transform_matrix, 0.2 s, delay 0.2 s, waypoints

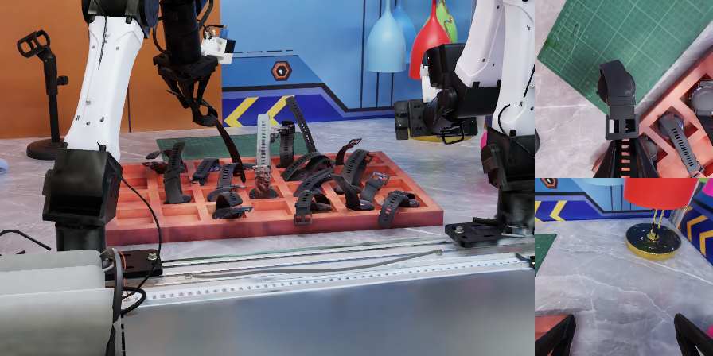R 374 -318 82, 91 -15 -40, -14 -99 4, 96. L 457 100 125, 26 -13 -96, -79 -60 -13, 19. Camera -1071 299 471, 93 -21 -30, -22 -98 0
right matrix: 0.400 -0.144 0.905 0.374 -0.022 -0.989 -0.148 -0.318 0.916 0.039 -0.399 0.082; gripper: 0.096
left matrix: 0.561 -0.787 0.256 0.457 -0.786 -0.604 -0.131 0.100 0.258 -0.128 -0.958 0.125; gripper: 0.019

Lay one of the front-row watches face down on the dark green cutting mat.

right matrix: 0.400 -0.144 0.905 0.374 -0.022 -0.989 -0.148 -0.318 0.916 0.039 -0.398 0.082
left matrix: 0.401 -0.877 0.264 0.493 -0.854 -0.462 -0.239 0.079 0.332 -0.130 -0.934 0.089; gripper: 0.014
